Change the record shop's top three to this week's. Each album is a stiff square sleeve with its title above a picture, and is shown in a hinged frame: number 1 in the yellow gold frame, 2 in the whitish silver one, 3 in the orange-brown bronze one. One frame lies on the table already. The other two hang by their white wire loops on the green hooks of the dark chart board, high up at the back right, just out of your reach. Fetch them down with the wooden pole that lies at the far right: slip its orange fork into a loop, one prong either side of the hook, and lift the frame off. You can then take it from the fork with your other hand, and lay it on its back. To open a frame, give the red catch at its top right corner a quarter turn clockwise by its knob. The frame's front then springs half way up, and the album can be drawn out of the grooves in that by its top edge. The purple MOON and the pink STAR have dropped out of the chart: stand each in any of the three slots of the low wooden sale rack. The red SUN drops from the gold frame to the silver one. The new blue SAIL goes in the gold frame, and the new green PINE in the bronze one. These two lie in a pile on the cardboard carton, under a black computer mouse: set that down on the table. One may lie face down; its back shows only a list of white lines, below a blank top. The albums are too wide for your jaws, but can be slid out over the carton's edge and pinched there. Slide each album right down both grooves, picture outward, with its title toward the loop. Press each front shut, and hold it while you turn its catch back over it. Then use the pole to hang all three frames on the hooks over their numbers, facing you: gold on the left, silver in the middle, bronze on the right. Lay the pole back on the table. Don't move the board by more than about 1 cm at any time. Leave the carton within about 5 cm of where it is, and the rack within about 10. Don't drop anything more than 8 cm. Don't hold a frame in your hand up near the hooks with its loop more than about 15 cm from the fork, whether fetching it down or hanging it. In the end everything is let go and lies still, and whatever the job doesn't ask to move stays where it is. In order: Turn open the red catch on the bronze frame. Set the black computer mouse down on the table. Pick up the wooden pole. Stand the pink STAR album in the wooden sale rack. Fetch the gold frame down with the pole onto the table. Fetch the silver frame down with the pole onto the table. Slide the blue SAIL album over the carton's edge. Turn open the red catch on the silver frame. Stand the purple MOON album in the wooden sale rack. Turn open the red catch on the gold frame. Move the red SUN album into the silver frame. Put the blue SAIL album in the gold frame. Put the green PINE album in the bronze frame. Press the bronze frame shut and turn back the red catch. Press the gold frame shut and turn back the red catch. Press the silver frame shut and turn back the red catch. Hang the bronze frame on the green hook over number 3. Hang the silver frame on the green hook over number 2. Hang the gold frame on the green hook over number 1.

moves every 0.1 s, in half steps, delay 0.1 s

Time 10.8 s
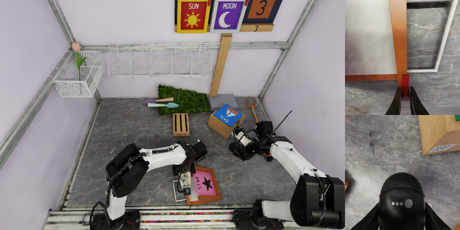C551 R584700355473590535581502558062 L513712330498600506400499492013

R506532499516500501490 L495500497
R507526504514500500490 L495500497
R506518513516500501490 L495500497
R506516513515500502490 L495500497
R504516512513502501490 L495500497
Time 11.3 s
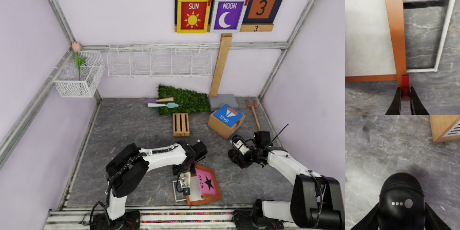C551 R585710351473589536581500558062 L513712330498600506400499495013

R502514515511502502490 L495500497
R502512515509500501490 L495500497
R502506515508500503490 L497500498
R500504514506500501490
R500504514506502501490
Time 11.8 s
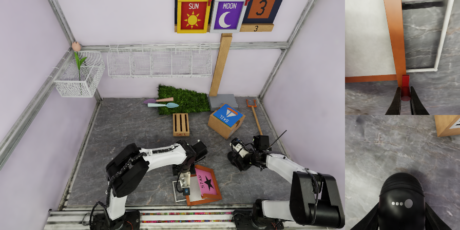C551 R585715351473588538581499558062 L513712329498600505400498495013

R502510513506502501490
R502510508
R503504511
R502496513
R502494513
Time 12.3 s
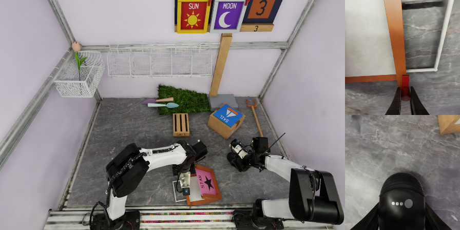C551 R585717351473588539581499558062 L513712329498600505400498495013

R501494510
R502496508
R502496508
R501496506
R501496506
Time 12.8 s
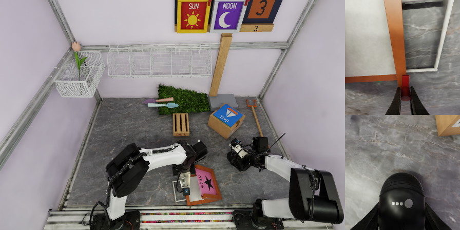C551 R585717352473588540581498558062 L513712329498600505400498495013

R502496504
R502496504
R501496503
R499496502
R499496502
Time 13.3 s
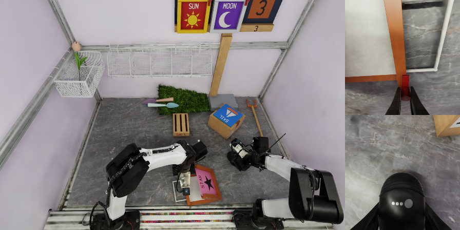C551 R585717352473587541581498558062 L513712329498600505400498495013

hold
R499496502
R499496502
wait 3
R501498503500500500530 L498500499502500501530
R501498503500500500530 L498500499502500501530
R501498503500500500521 L501500498501500498523
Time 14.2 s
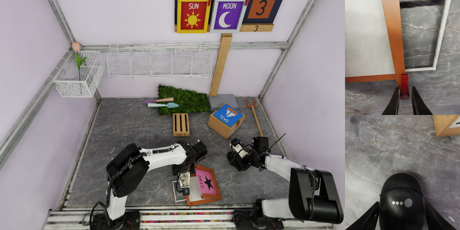C551 R585717352473587541582498558080 L511712329495600506400496495029

L512500500500500493500
R500502496 L514500500500500493500
R500502496 L514500500500500493500
R499502497 L508470498500500493500
L501442498500500493500
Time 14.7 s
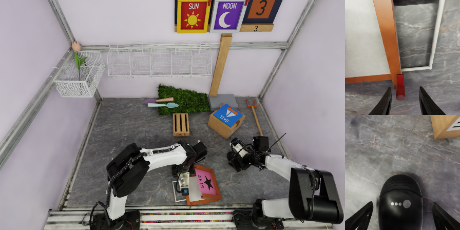C551 R585716353473587542582498558090 L511712329494600506400494495041

R499500497 L490416494500498488500
L484392492502498482500
R502470497 L487402487503496476500
R504438498 L494422482503496472500
R503434499 L500454486500496477500
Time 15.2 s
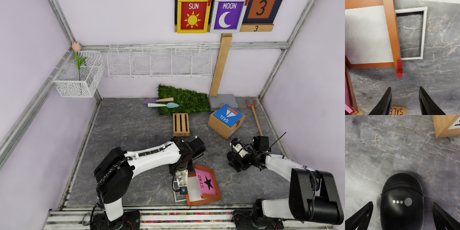C551 R585714352473587541582498558090 L510699327502600508400503495041

R504432493 L508476484499494471500
R504440479493500500500 L526482485502494463500
R505446477490500501500 L529480487503492462500
R519450488496506502500 L544470490505494454500
R534460495499512502500 L554468489505494447500
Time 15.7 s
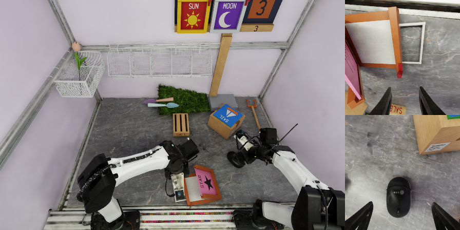C551 R586698354474585545582496556090 L509697323515599507402516493041

R558486505505522503500 L557470484505496442500
R569500517511526505500 L561466481505498439500
R558506520512522503500 L557464491504498448500
R559516527514522504500 L561460493504498448500
R564522533516524505500 L561458493505500447500
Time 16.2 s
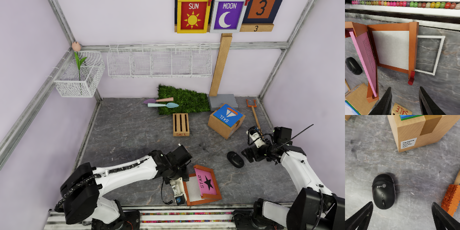C551 R598694356480583552591495542090 L514696318539592509409539491041

R563526532516524505500 L553462490504500451500
R567524537518526504500 L554456489504502448500
R569520540521528504500 L560452490503504446500
R566518538520526503500 L556454490503504450500
R570518539520528503500 L546454498504502460500
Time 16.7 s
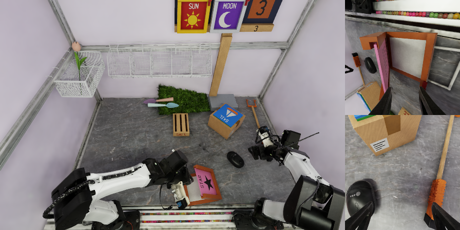C551 R611698361488578562597496524090 L519696314557582508419558491041

R567514539521528504500 L538452503506502468500
R567514537520528503500 L531456507506500475500
R545510526515520502500 L525460506504500479500
R539508524513516501500 L520466505503500483500
R537510520513514501500 L517468503502500485500
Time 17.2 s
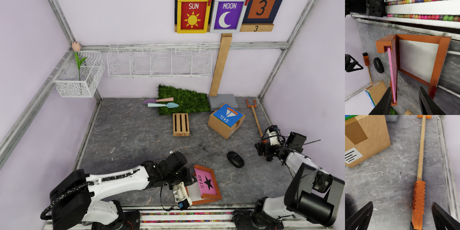C551 R622701366497572570600497508090 L522694314565576508425565492041

R537514516511514502500 L514472504503500488500
R532514513509514501500 L510482504501500491500
R526512511509512501500 L506490501
R524512510507510500500 L503496502
R525514509507510500500
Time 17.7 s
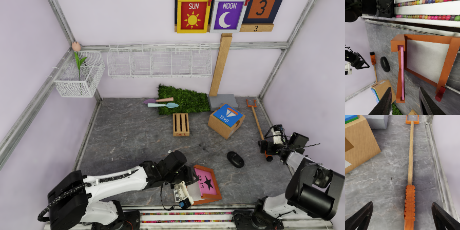C551 R628701369501568574600498500090 L524691314569572509429570493041

R524514508506510499500
R524514508506510499500
R518514504503508499500
R513514501503506499500
R510512499
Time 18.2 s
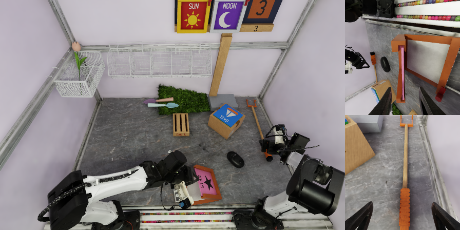C551 R631702371504566575600499496090 L524691314569571509429570493041

R508512498
R507514497
R507514497
R507512497
R506506499
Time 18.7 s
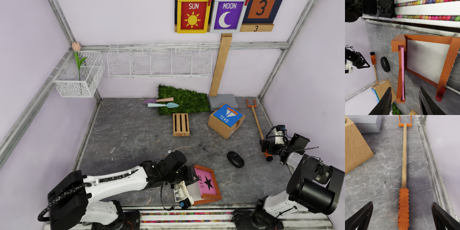C551 R631703371504565576600499495090 L524691314569571509429570493041

R504502500
hold
hold
L498504499
L498504499
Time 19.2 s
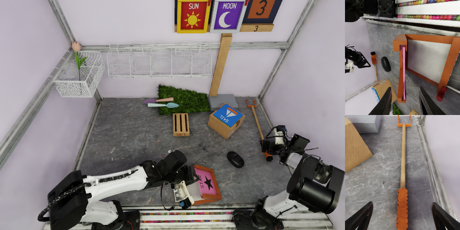C551 R632703371505565576600498495090 L525690314570571509429570493041

L497504501
L497504501
R499524502497500501460 L511514502502498501500
R499540506497502501460 L522522502501496503500
R499542506497502501479 L525520506
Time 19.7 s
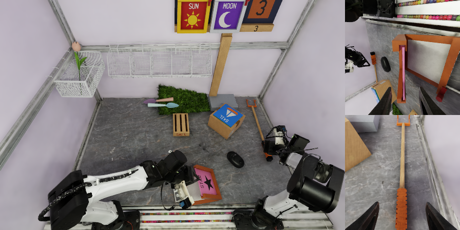C551 R632705371506565575600498494061 L525691314569572509429570493041

R502532508 L527516510503494499500
R503518514505500496500 L529504513506494494500
R500516514507498497500 L529504513506494494500
R498514511 L526502511506494494500
R498510511 L523500512506496494500
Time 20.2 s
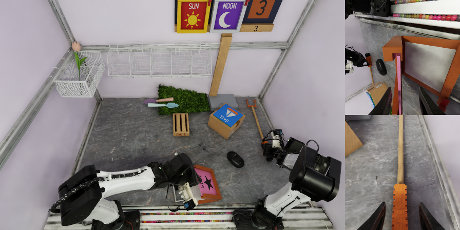C551 R633713370506567574600499492050 L528696314567574509427567491041

R498506511 L521500511504496493500
R496508510 L521502511503496495500
R496512507 L523504509503496495500
R496512507 L523504509505498496500
R494506506 L518500509505498496500
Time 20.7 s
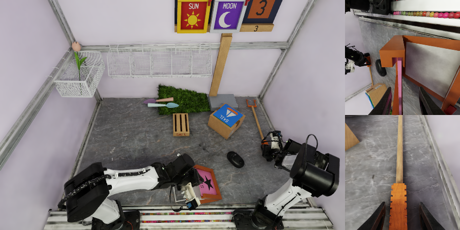C551 R633716371507567574600499492050 L531699315567573509427568490041

R496500507 L514494508505498496500
R494498506 L510492506505498496500
R494498506 L510492506505498496500
R492498505 L509494505505498496500
R492500505 L509494505
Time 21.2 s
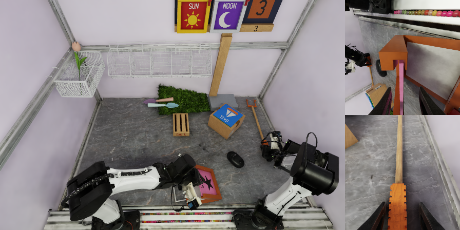C551 R633717371507566575600498492050 L532699315568573510428568491041

R493500503 L507496504
R496500502 L503498502
hold
hold
hold
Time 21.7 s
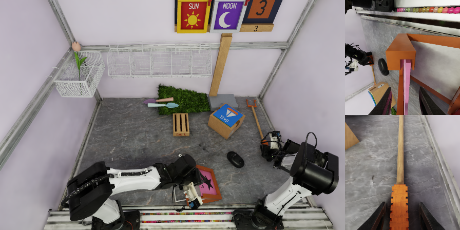C551 R633717372507566575600498493050 L533698316569572512429570492041

hold
hold
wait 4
R500500500500500500460 L498502499499500502460
R500500500500500500460 L498502499499500502460
R498502499498500499469 L498502499499500502480
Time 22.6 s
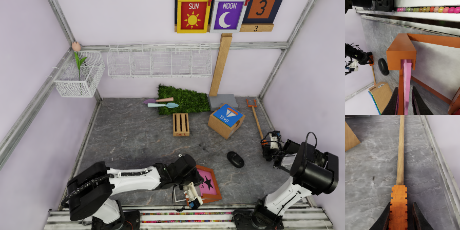C551 R633716372507565576600498493026 L533698316569572512429570492011

R495508492494500501479
R495506492494500501479
R497506493494502501479
R492486471502500501490 L485490498
R488466450510500499490 L473478495
R487452438514500500490 L465470495
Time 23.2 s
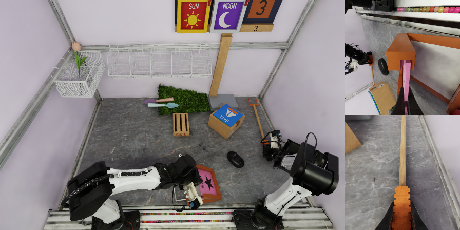C551 R632716371506564576600498493021 L533698316569572512429570491003

R492424436525500497490 L451452491
R494400442535498493490 L440442491
R483386452539496491490 L431432490
R470384460537492490490 L426430487
R455388477532490494490 L425432484
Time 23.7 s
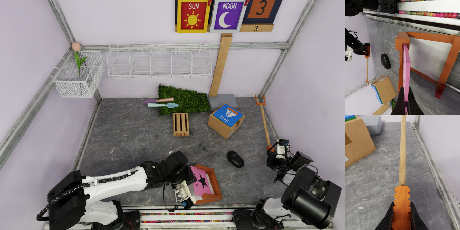C551 R629703357509552585600499490021 L524688315569572513429570490003

R447396483527492498490 L426432482
R434402497522494502490 L426428482
R424408505517494506490 L423428480499506502497
R427420511512496507490 L437438487497502498497
R447424514509504505490 L450454493496500495497
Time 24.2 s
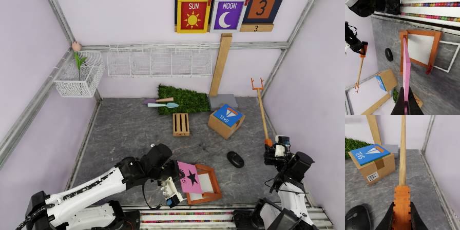C551 R615683355501536593600497500021 L510673314569571515430571490003

R460418520508508503490 L463468496494498494497
R486430515510512499490 L477480495496500495497
R489424514511514497490 L490478505496496488497
R482420514514514497490 L501476517494490482497
R467400519517510496490 L505476526493482477497
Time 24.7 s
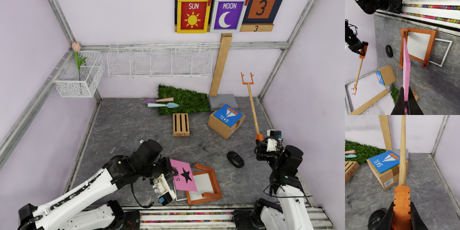C551 R603676358496537593600501504021 L505669315569570515432571484003

R483408516519512495490 L509478520497488479497
R489406514521514497490 L511480523496486476497
R483408513518514497490 L511482528494482475497
R466394517520512498490 L513484536494478472497
R483402513522512499490 L510484525496484476497
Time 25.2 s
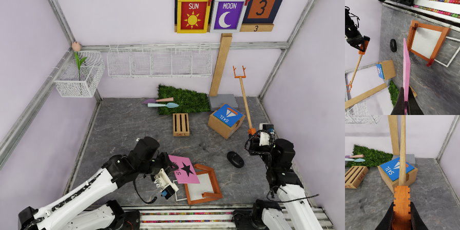C551 R592667361492535593600501508021 L506668320573565520441576473003

R490404513522516499490 L511480528497484475497
R488406511519516500490 L513478532496482472497
R467392515521512501490 L514478539496478469497
R484400511522512502490 L510480530499484476497
R489402510522516502490 L512478531497482475497
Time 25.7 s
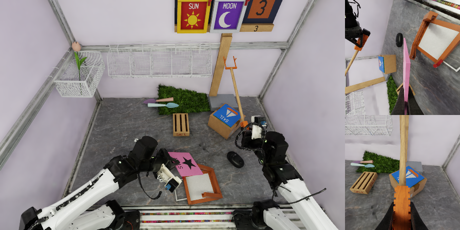C551 R580657363489531594599500512021 L507668325577558527453580463003

R485402509522516502490 L511480535497480475497
R466388509524512503490 L511484542496476472497
R484400507523512505490 L508486536498480477497
R491398506523514505490 L506484539499478476497
R487398506522514506490 L506480544499476476497
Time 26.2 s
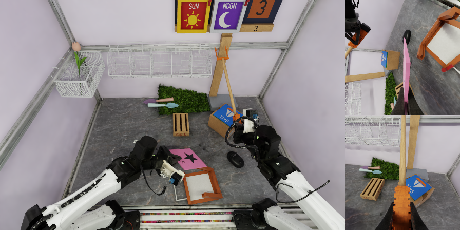C551 R571647365487527595599499513021 L509667329580551533467582454003

R468386506522512506490 L507484549498472473497
R482400503522512506490 L504484540499478478497
R489400503522514506490 L504482540500476477497
R487400502521514508490 L503478544501474475497
R472388504521512508490 L504482550498470473497
